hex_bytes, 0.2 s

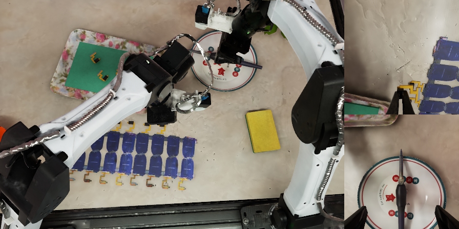R 143 655 378, -33 94 7, 26 2 97, 92. L -2 697 202, 17 98 -1, 3 -2 -100, 7. Camera 750, 2 96 27, 100 -2 0

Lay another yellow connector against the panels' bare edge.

80080080080080080001084A8BA8567DD7FE864FFF
